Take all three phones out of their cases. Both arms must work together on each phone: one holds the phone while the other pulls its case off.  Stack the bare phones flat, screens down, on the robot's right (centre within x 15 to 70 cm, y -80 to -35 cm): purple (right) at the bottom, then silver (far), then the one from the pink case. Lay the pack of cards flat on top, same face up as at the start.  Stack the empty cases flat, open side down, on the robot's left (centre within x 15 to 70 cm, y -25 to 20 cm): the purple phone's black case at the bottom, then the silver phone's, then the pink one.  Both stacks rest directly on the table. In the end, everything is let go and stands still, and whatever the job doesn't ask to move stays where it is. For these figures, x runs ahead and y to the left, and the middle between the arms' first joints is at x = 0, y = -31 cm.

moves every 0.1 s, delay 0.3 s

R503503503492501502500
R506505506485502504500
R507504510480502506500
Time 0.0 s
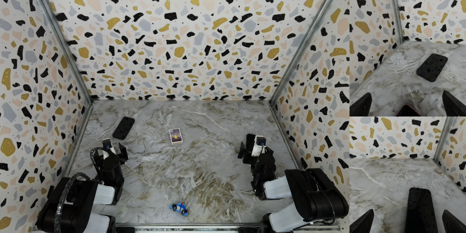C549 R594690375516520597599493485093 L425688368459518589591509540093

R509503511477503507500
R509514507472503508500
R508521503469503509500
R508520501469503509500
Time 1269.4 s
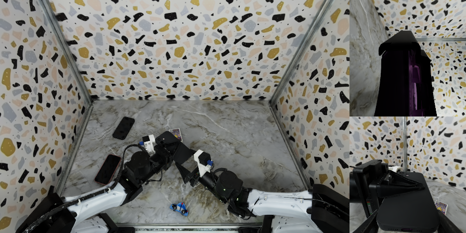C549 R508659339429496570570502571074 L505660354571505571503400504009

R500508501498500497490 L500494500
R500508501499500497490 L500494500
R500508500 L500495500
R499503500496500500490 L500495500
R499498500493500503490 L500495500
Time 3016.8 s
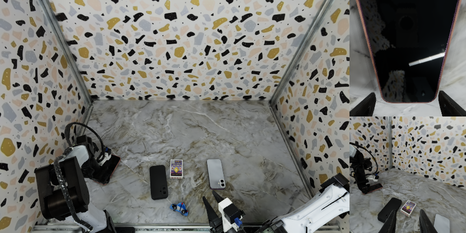C549 R525646300451499587587492549031 L415716341500600502595501467082

R503498502 L502504499
R503498501 L502504498
R503498501 L502503497
R503498502 L502503497
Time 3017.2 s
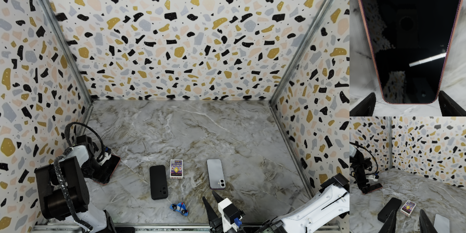C549 R525646299451499587587492549031 L415716342500600502595501467082

R503498502 L502503497
R503498502 L502503497
R503498501 L502503497
R503498501 L503504497
R503498502 L504505497
R503498502 L504505497
R503498502 L504505497
R503498501 L503505497
R503498501 L503505497
R503498502 L503505497
R503498502 L504505497
R502498502 L503505497
R502498501 L503505497
R502498501 L503505497
R502498501 L504505497
R502498501 L503505497
R502498501 L503505497
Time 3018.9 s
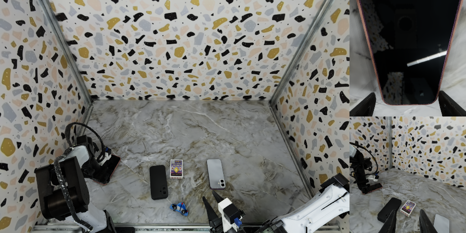C549 R525646299451499587587492549031 L415716342499600503595501467082

R502499501 L503505497
R503499502 L504506497
R503499501 L505507496
R503499501 L505507496
R503499501 L505507496
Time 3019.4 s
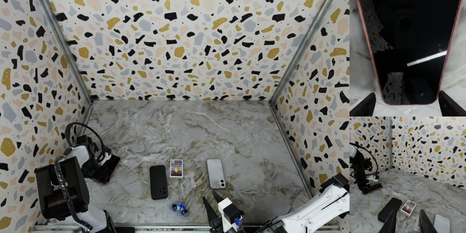C549 R525646299451499587587492549031 L415716342499600503595501467082

R503499502 L505507496
R503499502 L505507496
R503499502 L505507496
R503499502 L505507496
R503499502 L505507496
R503499501 L505507496
R502498501 L505507496
R502498501 L505507496
R502498501 L505507496
R502498501 L505507496
R502498501 L505507496
R502498502 L504504497
R502498502 L504500498500499500500
R502498501 L503497498500499501500
R502498501 L503494499500499502500
R502498501 L503495499
R502498501 L502495499
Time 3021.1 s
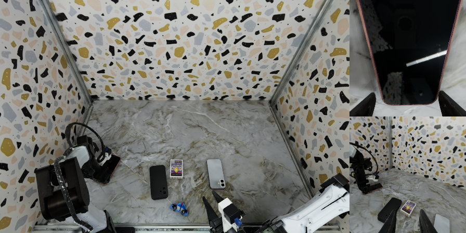C549 R525646299451499587587492549031 L415716342499600503594502467082

R502498501 L502496499
R502498501 L502496499
R502498501 L502496500
R502498501 L502496500
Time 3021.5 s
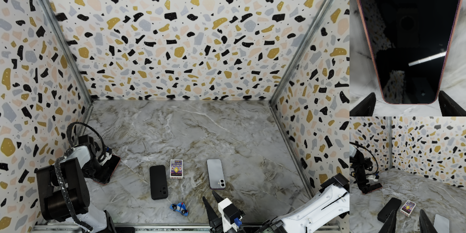C549 R525646299451499587587492549031 L415716342497600503594504467082

R502498501 L501496500
R502498501 L499496500
R503498501 L498496499
R503498501 L498497499
R503498502 L498498499
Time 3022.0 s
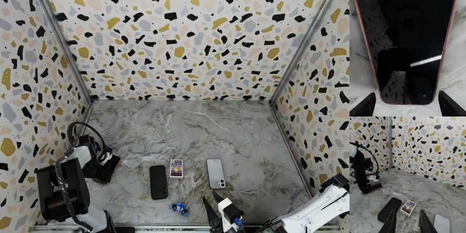C549 R525646299451499587587492549031 L416716342498600503595503468082

R503498502
R503498502
R503498501 L499499501
R503498501 L499499501
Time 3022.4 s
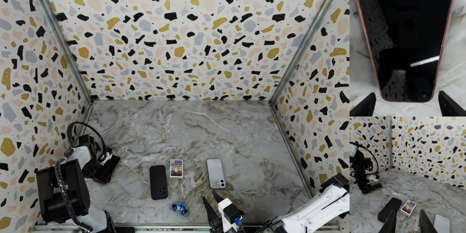C549 R525646299451499587587492549031 L416715342497600504595504468082

R503498502 L498499502
R503498502 L499499501
R503498502 L499499501
R503499501 L499499501
R503498501 L499499501
R503498502 L499499501501501500507
R503498502 L499499501501501500507
R502498502 L499500501
R502498501
R502498501
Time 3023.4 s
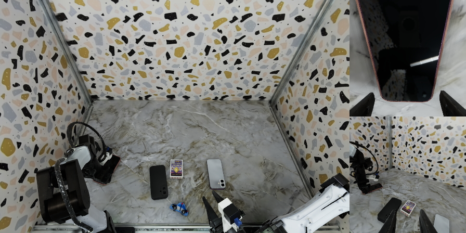C549 R525646299451499587587492549031 L416715342497600504595504468087

R502498501
R502498502
R502498501
R502498501
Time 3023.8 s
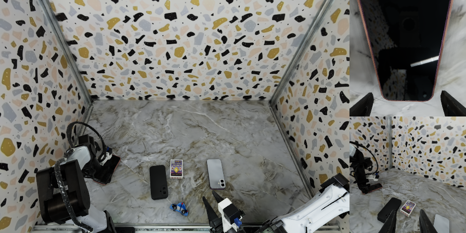C549 R525646299451499587587492549031 L416715342497600504594504467088

R502498501
R502498501
R502498501
R502498501
R503498502
R503498501
R503499501
R503499501
R503499502
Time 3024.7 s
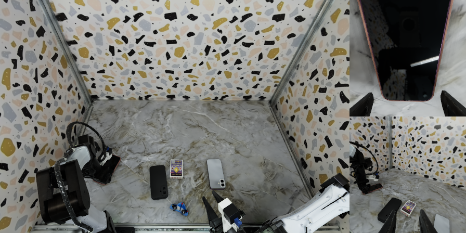C549 R525646299451499587587492549031 L416715342497600504594504467088

R503499502
R503499502 L499503500
R503499501 L499505499
R503499501 L499507499
R503499502 L499509497
R503499502 L500509497
R503499502 L501507497
R502499501 L501506497
